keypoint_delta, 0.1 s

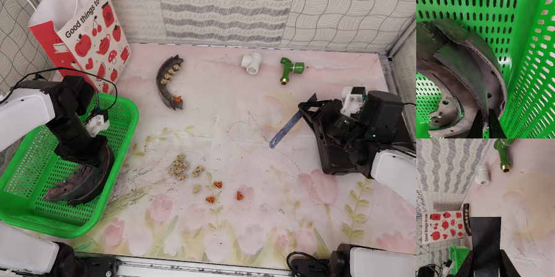R 237 582 374, -49 46 74, 43 87 -25, 26. L -302 643 259, 1 99 -15, 98 -4 -18, 7. Camera 711, -1 89 45, 100 2 0

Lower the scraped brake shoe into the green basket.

R500500500512522494489477508 L496497496488501500500500497
